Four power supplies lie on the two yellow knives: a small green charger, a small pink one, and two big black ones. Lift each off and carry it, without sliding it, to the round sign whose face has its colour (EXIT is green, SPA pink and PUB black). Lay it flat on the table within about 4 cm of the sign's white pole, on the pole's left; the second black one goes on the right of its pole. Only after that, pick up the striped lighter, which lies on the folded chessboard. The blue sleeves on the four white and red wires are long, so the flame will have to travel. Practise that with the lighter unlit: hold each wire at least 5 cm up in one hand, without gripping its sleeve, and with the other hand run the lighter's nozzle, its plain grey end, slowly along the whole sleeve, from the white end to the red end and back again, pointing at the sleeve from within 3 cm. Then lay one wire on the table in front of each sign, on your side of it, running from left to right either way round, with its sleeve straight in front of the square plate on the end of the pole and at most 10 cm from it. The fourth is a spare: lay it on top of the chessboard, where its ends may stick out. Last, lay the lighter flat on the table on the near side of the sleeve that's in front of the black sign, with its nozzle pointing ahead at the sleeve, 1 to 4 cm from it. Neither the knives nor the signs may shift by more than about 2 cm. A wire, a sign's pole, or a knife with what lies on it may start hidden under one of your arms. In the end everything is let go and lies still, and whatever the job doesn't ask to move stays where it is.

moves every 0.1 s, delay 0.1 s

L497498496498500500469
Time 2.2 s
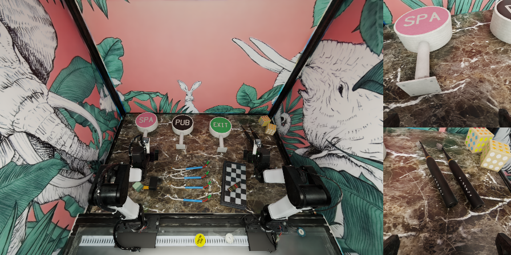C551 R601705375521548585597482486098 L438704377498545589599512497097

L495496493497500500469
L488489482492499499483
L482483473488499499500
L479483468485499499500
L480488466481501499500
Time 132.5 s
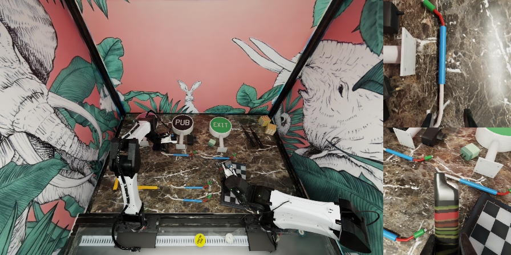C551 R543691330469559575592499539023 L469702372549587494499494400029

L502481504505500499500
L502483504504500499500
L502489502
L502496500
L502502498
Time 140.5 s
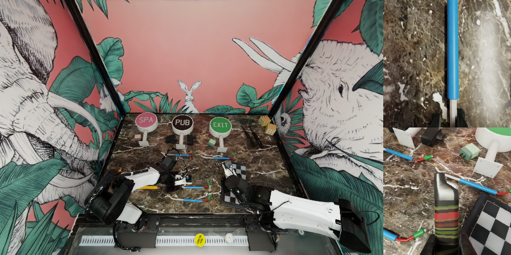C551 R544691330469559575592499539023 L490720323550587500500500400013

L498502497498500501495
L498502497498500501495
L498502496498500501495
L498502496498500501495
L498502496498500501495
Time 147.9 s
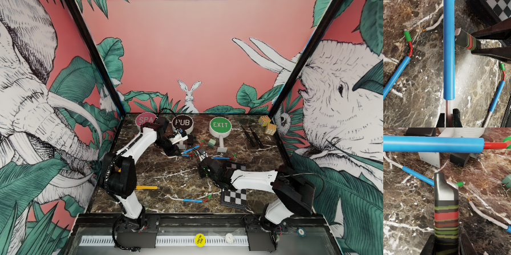C551 R516699351462561570588499548023 L488686355558582496545464418006

R512497498
R512498498
R512498498
R512498499
R511498499
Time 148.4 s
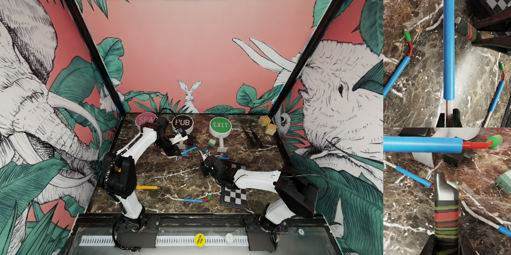C551 R519699353462561570588499548023 L488686355558582496545464418006

R511498499
R511498498
R510498497
R509498497
R504498495
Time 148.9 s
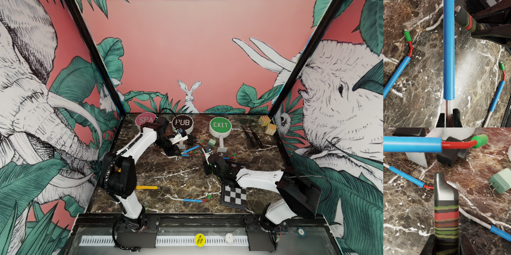C551 R523699355462561570588499548023 L488686355558582496545464418006

R501498494
R498498492
R496498491
R494498490
R492498490
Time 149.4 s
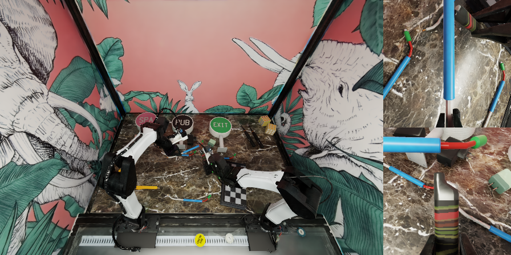C551 R522699354461561569587499550023 L488686355558582496545464418006

R492498491
R493498493
R492498494
R492498495
R492499495
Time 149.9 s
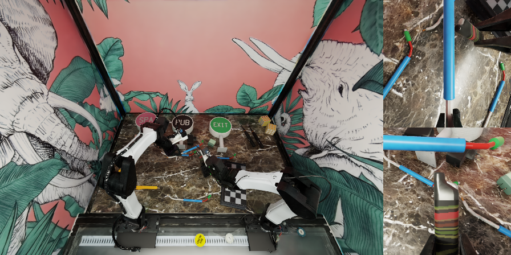C551 R519698352460560569586499551023 L488686355558582496545464418006

R493500494
R493501493
R494502493499503499500
R494502493499503499500
R495503493499503499500
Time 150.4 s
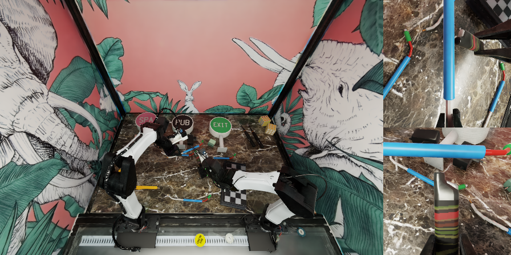C551 R515697350459559570586499551023 L488686355558582496545464418006

R495503493498502499500
R495503493
R494502493
R494502492
R494503492499503499500
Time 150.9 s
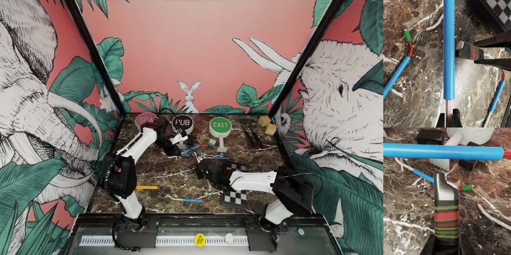C551 R511697348459559570586499551023 L488686355558582496545464418006

R495503492499503499500
R495503493499503499500
R495503493499503499500
R495502493499503499500
R495502493499502499500
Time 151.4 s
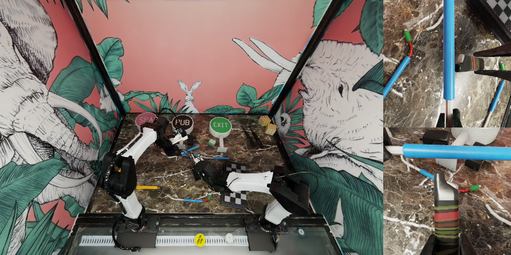C551 R507697346459559570586499551023 L488686355558582496545464418006

R495502493499502499500
R495503493499503498500
R495503493499503498500
R495503492499503498500
R497503493499502499500
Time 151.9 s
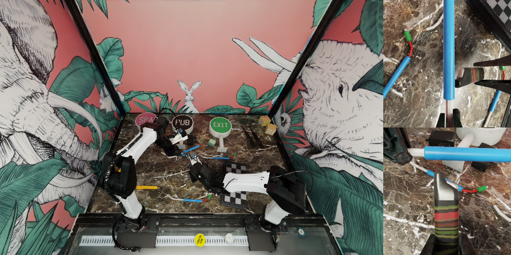C551 R503697345459559570586499551023 L488686355558582496545464418006

R497503493499502499500
R499503494499502498500
R497503494499503498500
R497503494499503499500
R499503494499503499500
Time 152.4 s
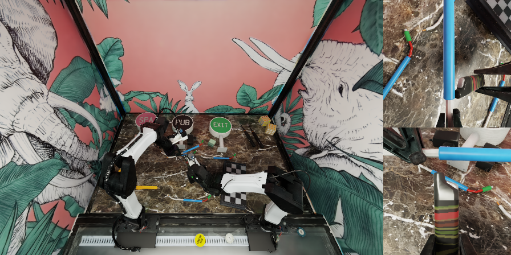C551 R501697343459559570586500551023 L488686355558582496545464418006

R502503495499502498500
R503503496499502498500
R503502497
R503503497
R503503497
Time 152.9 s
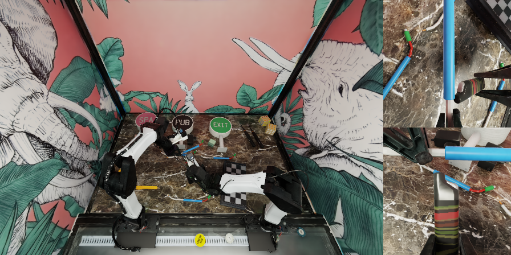C551 R500697343460559570586499550023 L488686355558582496545464418006

R503503497
R502502498
hold
hold
hold
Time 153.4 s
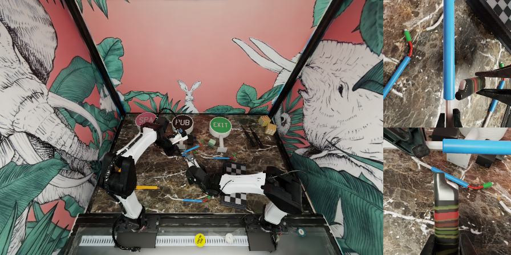C551 R501698342462560570587498549023 L488686355558582496545464418006

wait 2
R501499495
R504500491
R515499482
R528499474500502500500
R531498475
R537493487501504501500
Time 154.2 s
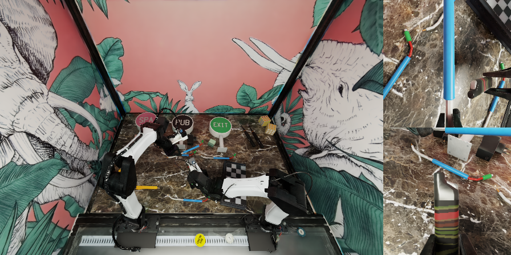C551 R506698335462561570587498550023 L488686355558582496545464418006

R543494499501505501500
R551497504500506500500
R553497507500506500500 L501500499
R552498506500505500500
R550500504500504499500 L502500498
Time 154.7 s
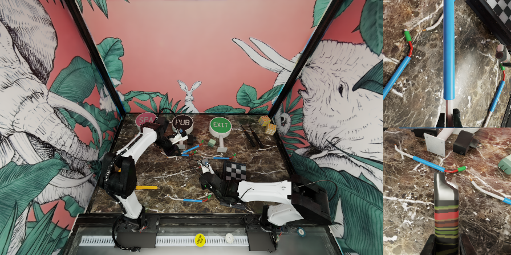C551 R520695336465559573590500543023 L488686355558582496545464418006

R549501502499502498500 L511503492502500501500
R548502502498501497500 L520506486504500502500
R547503501498501497500 L526509480504500502500
R547505500498500497500 L532512477504500503500
R546507498498500496500 L533514479505498503500
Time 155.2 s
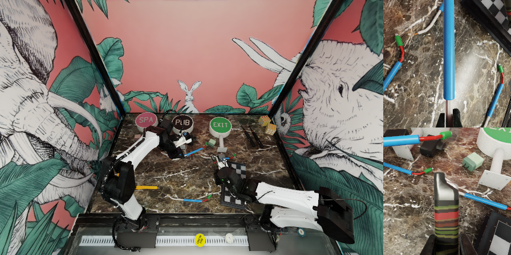C551 R539692340471557577594501534023 L494686351556583498544468416006

R546508498497499496500 L534516480505497503500
R544507498497499497500 L534515481506497503500
R544508498497498497500 L535514483507496503500
R541509497497497497500 L535514484507496503500
R540510496496497497500 L535514483507495503500
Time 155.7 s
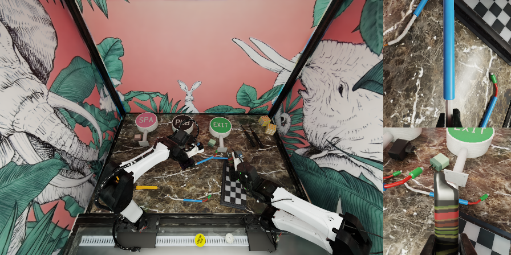C551 R561689345479557580597501525023 L510691339552585502542477412006

R538510496496496497500 L534514484508495503500
R536511495496495497500 L534515484508495503500
R534511495497494498500 L534515484508495503500
R532510496497494498500 L534517485508495503500
R530509496497493499500 L534521485507495504500
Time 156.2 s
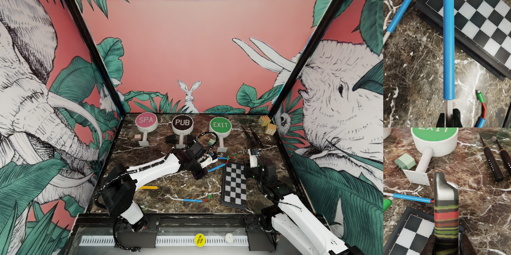C551 R581689347488558580599500515023 L525692330550586510542486410006

R528507497498493499500 L534524484506495505500
R526503499499492500500 L536522485507495505500
R524499502501492500500 L538517486508495503500
R515496503502491501500 L536516490508495501500
R507492504504490500500 L530519493508495501500
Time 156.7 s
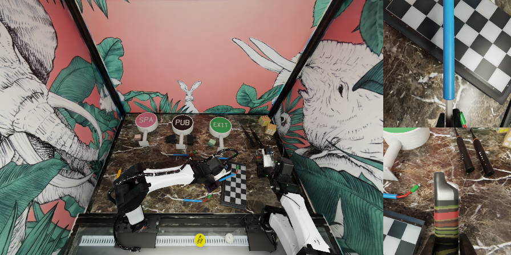C551 R598692348492563577600501509023 L538699320545588515542494409006

R497491503505490500500 L520525499506495501500
R493489503506491500500 L513529503505495501500
R492490502505492500500 L508526505503496500500
R494491502505494500500 L504525505503497500500
R495491502504495500500 L500523502
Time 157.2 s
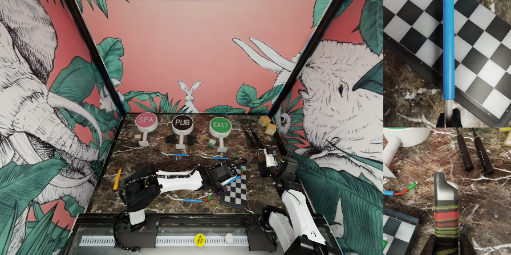C551 R598692348488563577599501514023 L543704319545587520544498410006

R495491502504495500500 L499521501
R496492502504496500500 L499519501
R497494501503497500500 L499517501
R498496501 L498518500501499503500
L497518500500499503500
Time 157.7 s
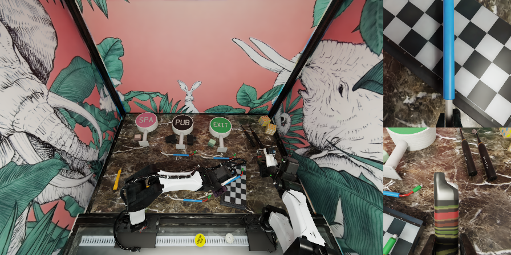C551 R597690348485560578598501518023 L544705320546586521544498410006

L497518500500499503524
L496516499500499503524
L498509499501499502515
L500502500
hold
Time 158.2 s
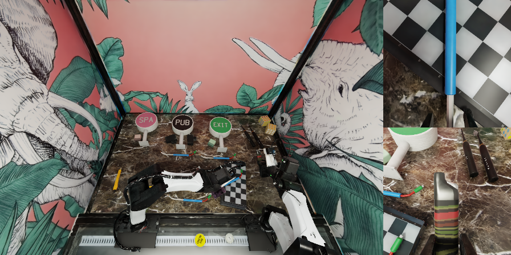C551 R597690348484560578598501519023 L543710319543588522545500411029

hold
L500496500
L500493500
L500482500
L500474500
L502467500
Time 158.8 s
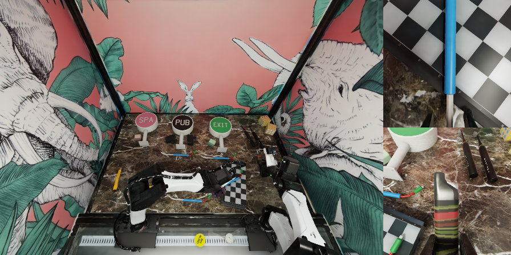C551 R597690348484560579598501519023 L543709319541588522545501411029

L503464501
L501465500
L500468499
L500473499
L500474499
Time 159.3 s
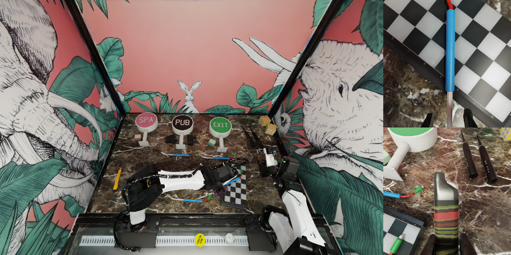C551 R597690348484560579598501519023 L543704320541589522546501411029

L500474500
L501472500500500497500
L502470500501500496500
L502471500501500496500
L501474500501500497500
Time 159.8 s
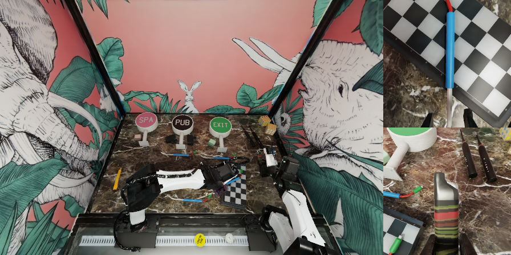C551 R597690348485560579598501519023 L543701320540589521546501411029

L501477500501500497500
L502479500501500497500
L502480500501501497500
L502480500501501496500
L502480500501501496500
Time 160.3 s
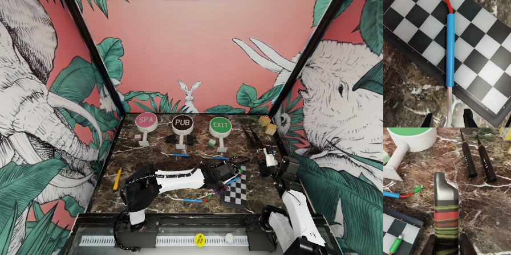C551 R597690348485560579598501519023 L543700320540589521546501411029

L502482500501501496500
L502487500
L501495500
L500502499
L499504499
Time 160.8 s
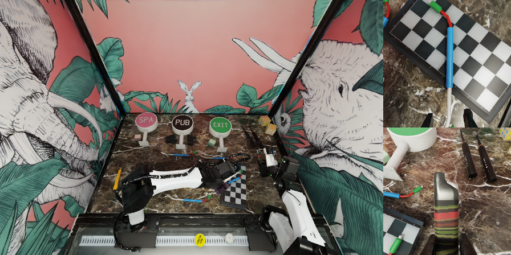C551 R597690348485560579598501519023 L544694320544587523546500411029

L500503499
L500503499
L500503500
L500503500
L500503500
L500503500
L500503500
L500502500
L500502500
L500502500
L500502500
L500502500
L500502500
L500502500
R496501499 L495503499499501501500
R491501497 L490504498499502502500
R478501493500498500500 L476506495499506503500
R466502489500496500500 L462508492499509504500
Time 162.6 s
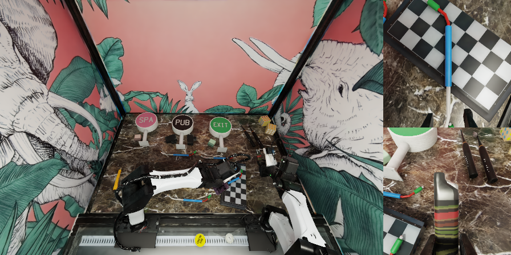C551 R595689348484559579598500519023 L543695319543588521544500410029

R463507485498497501500 L457503492499511503500
R464516482495499502500 L458495493500512501500
R466522480492501502500 L459495491500514500500
R468522480492501501500 L456500489499514502500
R469521481493502500500 L454504488498515503500
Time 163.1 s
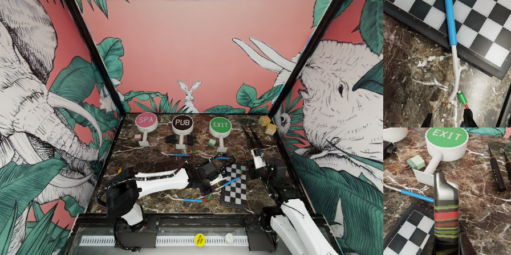C551 R577685344474555579595499532023 L527698317541590515533500406029

R472520483494503499500 L454504487498516504500
R473519484494504499500 L454504486499516504500
R478517487495505499500 L453505485499516504500
R481515489496506498500 L452506484499516504500
R483510492498506499500 L453507485498516504500
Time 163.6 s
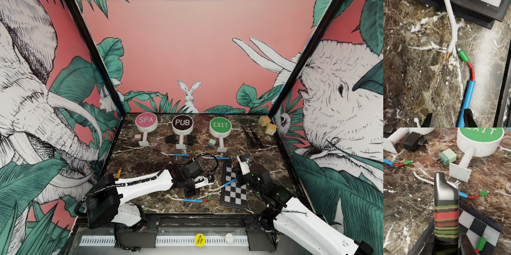C551 R559689336467559573591500541023 L508700313538592507516501401029

R491503497501506500500 L467505487498512503500
R500498503502507501500 L471505487498512503500
R504495505503507501500 L473505487498511503500
R503494504503505501500 L471505488498510503500
R502495504503504501500 L474504488498508502500
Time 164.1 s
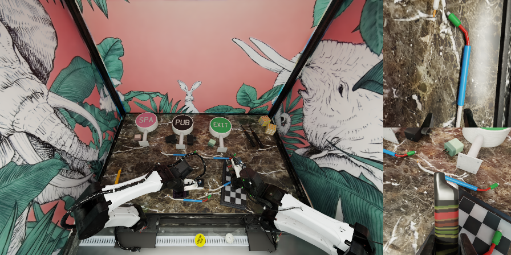C551 R556691334470562573592499539023 L498702311536593502504501400029

R501497503502503501500 L478504488498507502500
R501497502502502501500 L481504488498506502500
R501498501 L484504489497506501500
R501498501 L487503491497504501500
R501498501 L488503491497504501500
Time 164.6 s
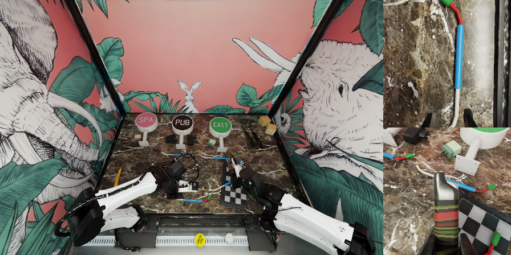C551 R556691335471561574593499537023 L492703310534594500497501400029

L488502490498504501500
L486503490498504501500
L487502490497503501500
L490502491497502501500
R500502499 L493502491497501500500
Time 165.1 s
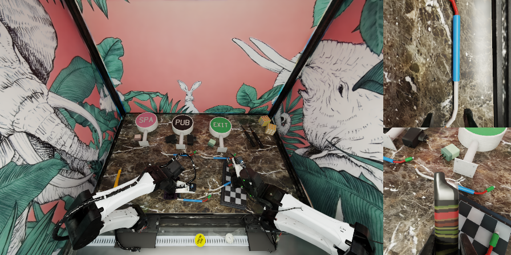C551 R556690335471559575593499536023 L489703309533595499494501400029

R500502499 L495502492
R500502499 L495502492
R501502500 L495501493
R501502500 L496501494
R501502500 L498500496
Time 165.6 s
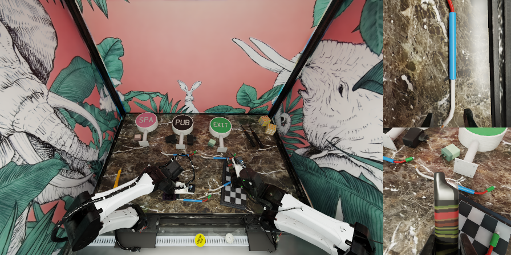C551 R556690335471559575593500536023 L488703308533594498493500400029

R501502500 L499501497
hold
hold
hold
R500502499
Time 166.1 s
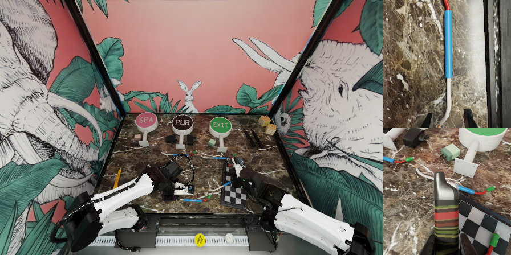C551 R556690335471559575593499536023 L487703307533594496493499400029

R499502499
R499502499
R500502499
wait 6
L500503501
L500507500
L501522500
L502534500
L504530502
L506526504
